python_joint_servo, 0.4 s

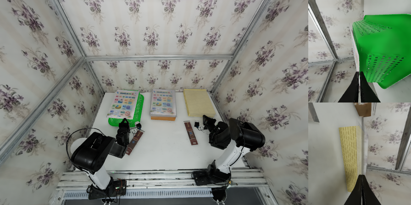R joints -27 112 21 76 -25 -95, 385 -404 63, 98 1 -20, 20 -3 98, 2. L joints -23 105 22 72 -27 87, 395 219 102, 99 9 -15, -15 4 -99, 2. Camera -40 43 786, 65 -6 -76, -10 -99 0
right.servo_j([-0.467, 1.961, 0.374, 1.332, -0.441, -1.658])
right.gripper.move(0.002)
left.servo_j([-0.397, 1.836, 0.390, 1.262, -0.467, 1.525])
left.gripper.move(0.002)

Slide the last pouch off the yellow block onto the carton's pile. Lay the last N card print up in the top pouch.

right.servo_j([-0.467, 1.961, 0.374, 1.330, -0.441, -1.658])
right.gripper.move(0.032)
left.servo_j([-0.395, 1.827, 0.392, 1.257, -0.463, 1.524])
left.gripper.move(0.000)
